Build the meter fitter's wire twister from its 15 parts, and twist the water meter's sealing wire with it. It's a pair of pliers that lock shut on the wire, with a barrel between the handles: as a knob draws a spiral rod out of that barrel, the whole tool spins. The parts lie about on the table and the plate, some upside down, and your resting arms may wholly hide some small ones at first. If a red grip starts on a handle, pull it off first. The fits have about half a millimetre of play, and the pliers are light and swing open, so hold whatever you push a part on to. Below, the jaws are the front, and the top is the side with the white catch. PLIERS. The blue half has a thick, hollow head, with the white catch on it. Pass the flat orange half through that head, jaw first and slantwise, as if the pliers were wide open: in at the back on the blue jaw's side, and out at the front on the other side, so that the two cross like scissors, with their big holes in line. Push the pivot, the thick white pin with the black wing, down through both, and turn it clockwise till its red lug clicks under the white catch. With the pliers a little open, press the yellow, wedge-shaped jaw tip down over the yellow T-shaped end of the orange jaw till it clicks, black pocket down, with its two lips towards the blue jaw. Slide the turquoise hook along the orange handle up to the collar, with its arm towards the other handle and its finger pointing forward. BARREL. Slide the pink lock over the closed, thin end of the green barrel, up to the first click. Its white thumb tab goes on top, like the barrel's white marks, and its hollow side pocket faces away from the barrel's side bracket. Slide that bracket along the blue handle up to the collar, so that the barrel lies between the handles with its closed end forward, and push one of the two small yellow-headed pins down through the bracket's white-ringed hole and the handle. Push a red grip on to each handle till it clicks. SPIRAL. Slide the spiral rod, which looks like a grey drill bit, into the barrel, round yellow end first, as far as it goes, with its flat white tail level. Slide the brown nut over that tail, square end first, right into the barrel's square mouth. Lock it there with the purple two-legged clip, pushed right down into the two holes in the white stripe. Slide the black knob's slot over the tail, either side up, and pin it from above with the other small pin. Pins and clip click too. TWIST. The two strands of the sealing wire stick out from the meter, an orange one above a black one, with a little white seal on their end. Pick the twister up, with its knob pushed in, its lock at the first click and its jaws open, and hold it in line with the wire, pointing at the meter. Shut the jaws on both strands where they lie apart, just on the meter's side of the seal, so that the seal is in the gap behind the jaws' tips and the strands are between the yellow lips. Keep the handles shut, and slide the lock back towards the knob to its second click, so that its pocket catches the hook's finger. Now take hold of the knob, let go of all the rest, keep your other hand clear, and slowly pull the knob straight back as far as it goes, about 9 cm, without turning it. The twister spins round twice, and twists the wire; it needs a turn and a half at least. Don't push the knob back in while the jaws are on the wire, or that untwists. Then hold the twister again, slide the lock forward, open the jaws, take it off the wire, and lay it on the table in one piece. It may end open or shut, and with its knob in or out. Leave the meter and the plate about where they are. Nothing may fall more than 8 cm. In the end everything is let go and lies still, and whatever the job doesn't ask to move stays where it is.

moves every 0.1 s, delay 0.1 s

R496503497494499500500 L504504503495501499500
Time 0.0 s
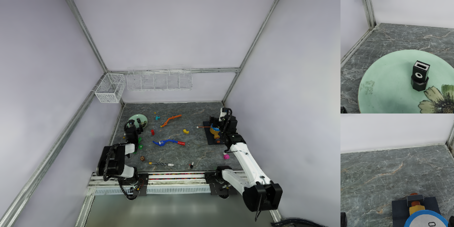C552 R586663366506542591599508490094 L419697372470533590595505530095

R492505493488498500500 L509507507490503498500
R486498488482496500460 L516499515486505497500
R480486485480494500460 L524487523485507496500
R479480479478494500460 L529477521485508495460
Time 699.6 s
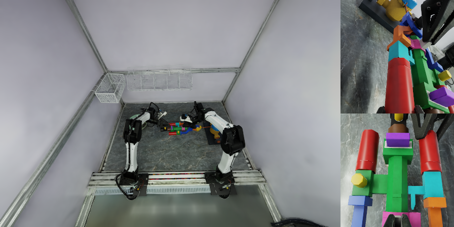C552 R525689364425566496497502600008 L496696372595525481503432427025

R484492497500498505492 L503499495
R485494498500498504492 L502500495499501500490
R486496498500498503492 L501500496
R488497499500498502492 L500500496
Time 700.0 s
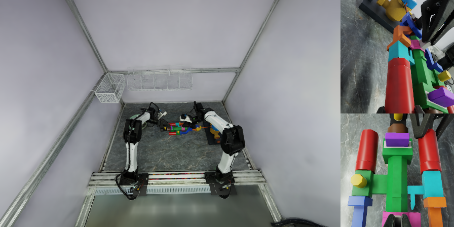C552 R525689364427568497499503600008 L496696372595525481503432426025

R490498499500499502492 L500501497498500501490
R490497500500499503492 L500500497
R491497500500498503492 L500500497
R491497499500498503492 L500500497
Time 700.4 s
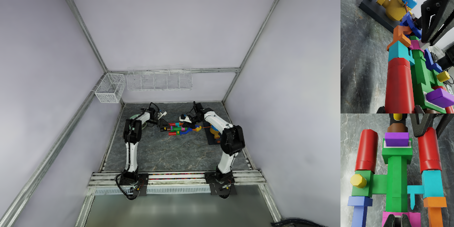C552 R524689364427569497499503600008 L495696372595525481503432426025

R491496499500498503492 L500500497
R491496499500498504492 L500500497
R491496499500498504492 L500500497
R491497499500498503492 L500500497
R491497499500498503492 L500500497
R492497500500498503492 L501500497
R493497500500498503492 L501500498
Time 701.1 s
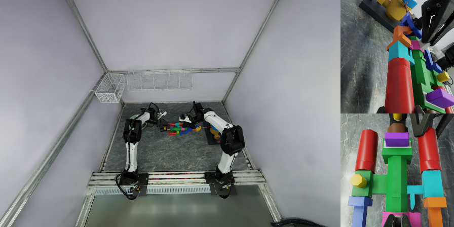C552 R524689364427569497499503600008 L495696371595525481503431428025

R493497500500499503492 L502500498
R494497500500499503492 L502499498
R494497500500499503492 L502499499
R494497501500499503492 L502499499
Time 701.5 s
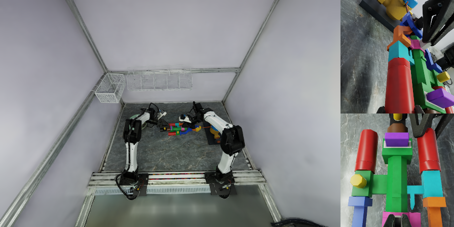C552 R524689364427569497499503600008 L495696371595525481504430428025

R494497501500499503492 L502498499
R494497501500499503492 L502498499
R495497501500499503492 L502499499
R495497501500498503492 L502499499
R494497501500498503492 L502499499
R494497501501498503492 L502499499
R495496500503497503492 L502498499
R495495499505496503492 L502498499500501499490
R491492498505495505492 L503498499
R487489497505494507492 L505497499
R484486496505494510492 L506496498501501498490
R481483494505493512492 L508495498501502497490
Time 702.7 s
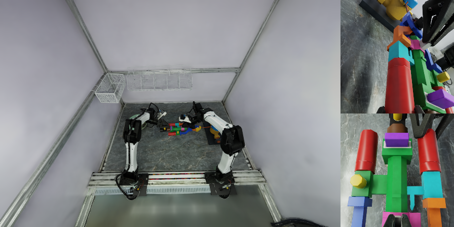C552 R524689364427569497498502600008 L495696371595525481504430428025

R479482493505492512492 L509495497501502497490
R476480493505492512492 L509495497501502497490
R476480493505492513492 L510495497501503497490
R476480493505492514492 L510495497501503497490
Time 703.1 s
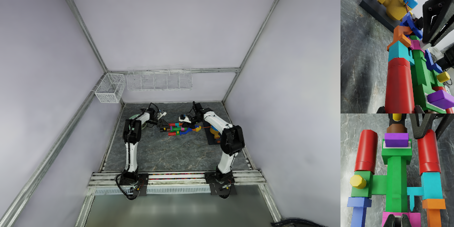C552 R524689364427569497497502600008 L495696371595525481504430428025

R478484495504494511492 L508496498501502497490
R480488496504495508492 L507497499501502498490
R481491497504496506492 L505497499
R481490497504496506492 L505497498
R483493498503497505492 L504498499501501499490
R485495499503498503492 L503499500
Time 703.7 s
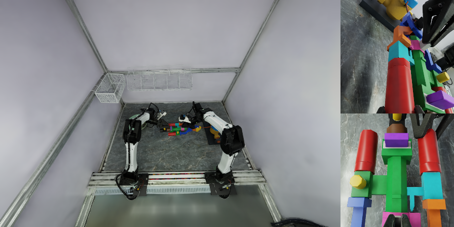C552 R523690364428569497498502600008 L495696371595525481504431428025

R485496500503499502492 L502499500
R487496500503499502492 L501499500
R489496500502499503492 L501499501500500500490
R489496500502499503492
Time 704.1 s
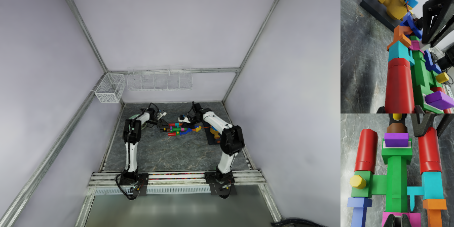C552 R523690363429570497498502600008 L495696371595525481504431428025

R489495500502499503492
R489496500502499503492
R489496500502499503492
R489495500502499503492
R489495500502499503492
R489495500502499503492
R489495500502499503492
R489495500502499503492
R489495500503499503492
R489495500503499503492
R489496500502499503492
R489495500502499503492
R490495499502498504492 L500499500499501500490
R492495498501498504492 L500499499
R494496498500497504492 L499499500500502500490
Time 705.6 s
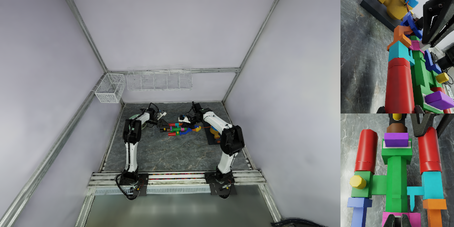C552 R523690363429570497498502600008 L495696371595526481504431427025

R497496498499497504492
R498496499499497504492 L500499501
R500497500499497504492 L500501502
R500498500499498504492 L500502502
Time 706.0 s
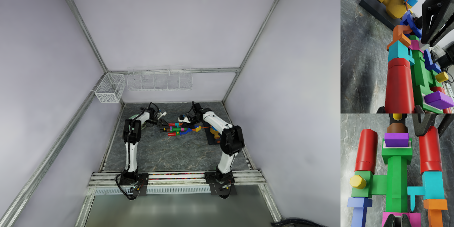C552 R523689363429570497497501600008 L495695371594527480504432427025

R500498501499498504492 L500504502
R499499500498498504492 L500505501
R499499500498498504492 L500504501
R500499501499498504492 L500502501
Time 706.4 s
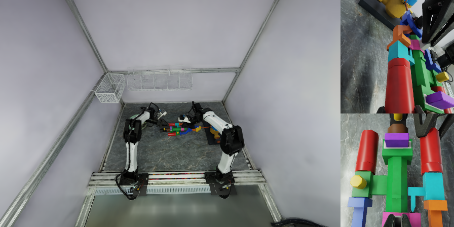C552 R523690363429570496497502600008 L495696371594526480503432427025

R500498501499499504492
R500498501500499503492
R500498501
hold
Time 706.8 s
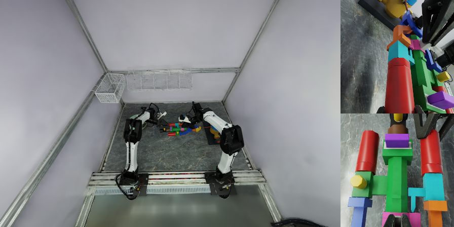C552 R523689363427568495496503600008 L495696371594526479503431427025

hold
hold
hold
hold
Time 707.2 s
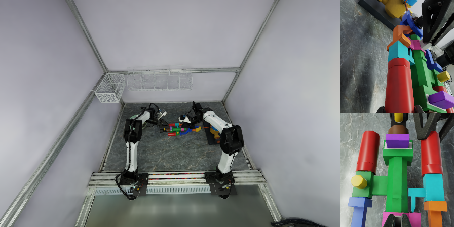C552 R523689363427568495495503600008 L495696371594526479503431428025

R496495500501499504492 L501500501
R492492500501498507492 L502499500500500499490
R490490498502496509492 L504498500501501498490
R487488497502495511492 L505498499
R486488497502494511492 L505498499
R485488496501494511492 L505498498
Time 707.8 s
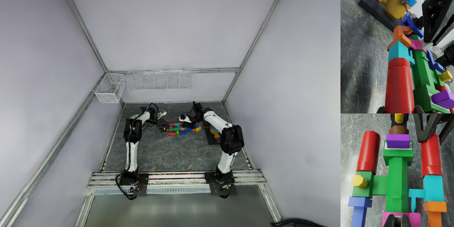C552 R523689363425566494495502600008 L495696371595525480503431428025

R483486496502495511492 L506497498
R480484494502495510492 L507497497501502497490
R480484494502495512492 L507497497501502497490
R480483494502494514492 L508496497501502497490
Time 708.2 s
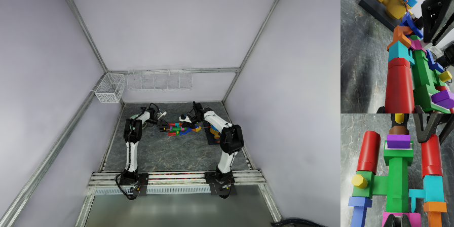C552 R523689363424565494494503600008 L495696372595525480503431428025

R479483493502495512492 L508496497502502497490
R478484493502496511492 L508496497502502497490
R479488495502497508492 L506497497501502498490
R480491496502497506492 L505498497
R480493496502497505492 L504499497501502499490
R481496496502498502492 L503499497
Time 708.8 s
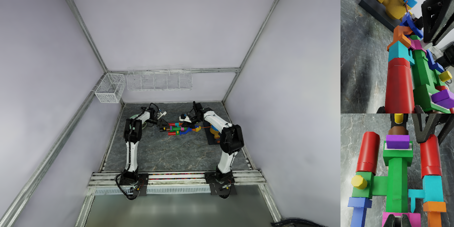C552 R523689364424565494495503600008 L495696372595525479503430428025

R483499497502499499492 L502500497502501500490
R486499498 L502500498
R491501499501500497492 L501501498
R496503500501501496492 L500501498
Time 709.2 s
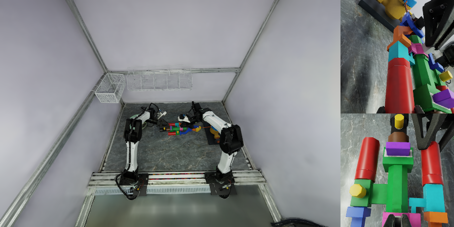C552 R520688363424564494495503600008 L495696372595525479503430429025

R497503500501501496492 L500501498
R498503500501501496492 L500502498
R498503500501501496492 L500502498
R498503500501501496492 L500502498
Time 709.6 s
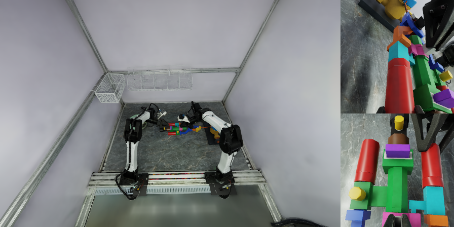C552 R520688363424564494495503600008 L495696372595524479502430429025

R498503500502501496492 L500502498
R498503500502501496492 L500502498
R498503500502500496492 L500501498
R499502500502500497492 L500501498
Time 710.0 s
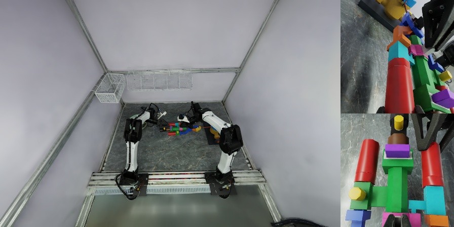C552 R520689363425566494495503600008 L495696372595524479502431427025

L500501498
L500501498
L500501498
L500501498
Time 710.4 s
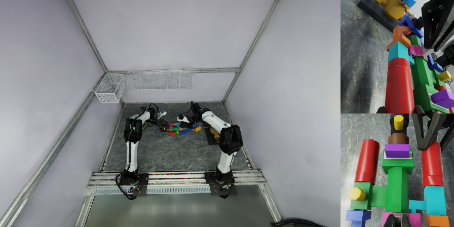C552 R520689363425566494495503600008 L495696372595525479502432427025

hold
hold
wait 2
L500500499499500501514
L500500500499500501507
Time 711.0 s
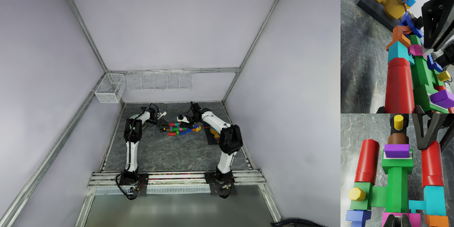C552 R519689363426567494495503600008 L495696371595524479501432427025

L500500500499500501506
L496501503
L493502505500498502500
L493502504500498502500
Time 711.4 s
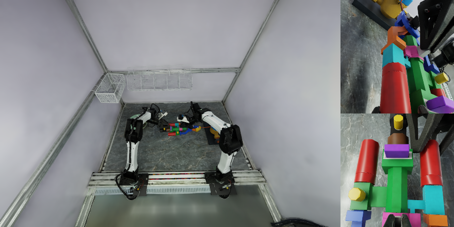C552 R519689363426567495495502600008 L497696370594524477500431427032

L493501504500498502500
L494501503
L493500502
L486499504
L480497505
L474492505505500502500
L470490503507501503500
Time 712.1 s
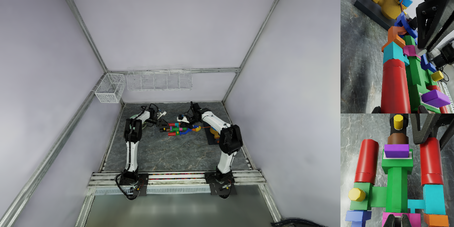C552 R519689363426567495495502600008 L492693372595524479501432426032

L474484495513502506521
L479479490518504509521
L483476484523505511514
L484470482528505512500
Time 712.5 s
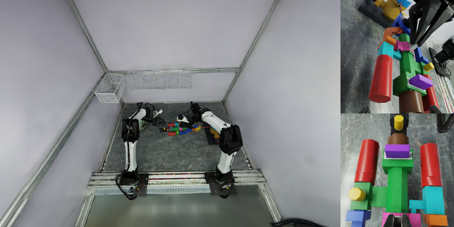C552 R519689364426567495495502600008 L486687370594529481502442419054

L482477482529504514500
L480487486529503515500
L479503491529503516500
L478514494528502517500
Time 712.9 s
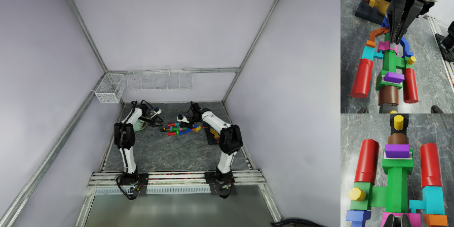C552 R519689364426567495495502600008 L482678362589544488503467406055

L478524497526502517500
L479526501523501516500
L482525505521501515500
L484523507518500513500
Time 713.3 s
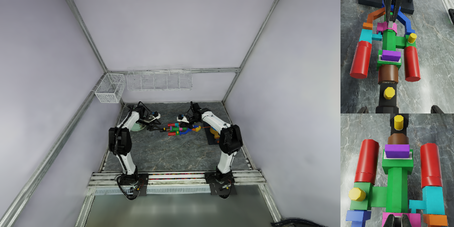C552 R519689364426567495495502600008 L478684359584554493504481402055

L487516508515500510500
L488512508512499508500
L489510508510499507500
L490511505509499507500
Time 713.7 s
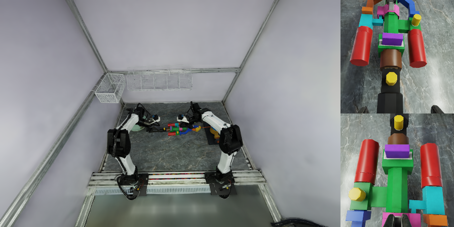C552 R519689364426567495495502600008 L476687358581558497505489401055

L490510504509499507500
L490510504509499507500
L490509505509499507500
L491507506508499506500
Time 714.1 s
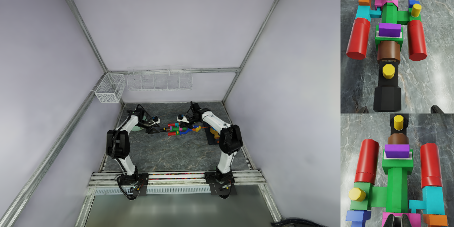C552 R519689364426567495495502600008 L475690357579561498505491400055

L492505507506499505500
L493503507506499505500
L493503507505499505500
L493503507505499504500
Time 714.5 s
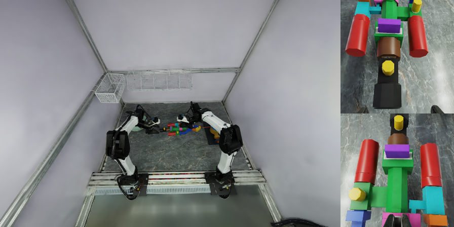C552 R519689364426567495495502600008 L474691357579561499505492400055

L493503507505499504500
L494502506505500504500
L496501504504500503500
L499500502
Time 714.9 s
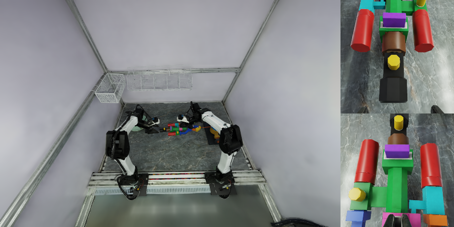C552 R519689364426567495495502600008 L473691358577564502505496400055

hold
hold
hold
hold
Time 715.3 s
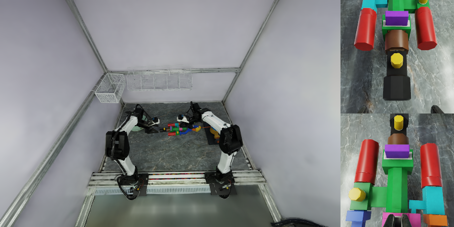C552 R519689364426567495495502600008 L473691358576565503505498400055

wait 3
L504503502500500498500
L508506505501500496500
L511511506502500495500
L513512506501499494500
L515512505500500494500
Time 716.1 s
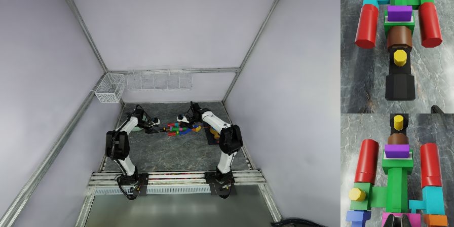C552 R519689364426567495495502600008 L473694359577564505507501400055

L514507505500500494500
L513506504499501495500
L513508502498501495500
L514509500496501496500
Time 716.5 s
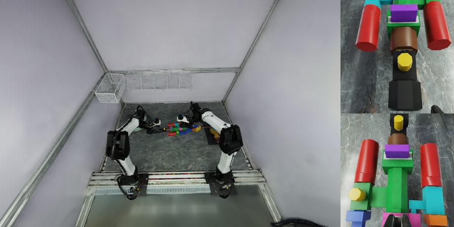C552 R519689363426567495495502600008 L475695361578563507507503400055

L513510499496501496500
L512510498495501497500
L511510498496501497500
L510509498496501497500
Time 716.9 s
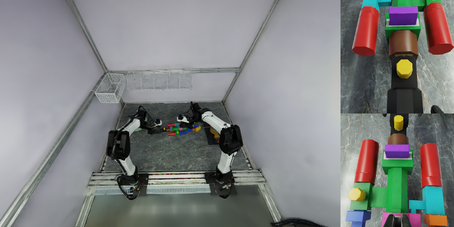C552 R519689363426567495495502600008 L478697360578562506506502400055

L508508498496501497500
L507506499496501497500
L506506499496501497500
L506506499496501497500
